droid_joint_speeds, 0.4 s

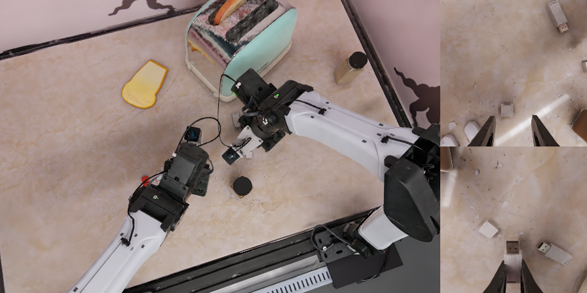R joints 25 108 72 -49 -5 -91, 316 -140 41, 4 12 -99, 90 43 8, 16. L joints -46 99 57 -19 -3 -16, 283 26 55, 38 -29 -88, -51 -86 6, 38. Camera 164 7 750, 21 -8 -97, -30 -95 1

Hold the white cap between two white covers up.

[-0.20, -0.33, -0.61, 1.20, -0.72, -0.05, 0.99, 0.02, 0.03, 0.00, -0.01, 0.02, 0.00, 0.57]
